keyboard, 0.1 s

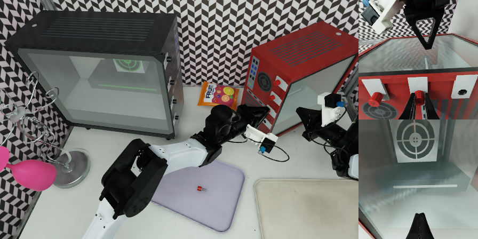R 344 574 471, -46 11 88, 89 2 46, 0. L 225 553 459, 88 0 47, -3 100 4, 13. Camera 725, -6 78 62, 100 8 0

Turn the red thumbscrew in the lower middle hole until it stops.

L> i3 j2 x13
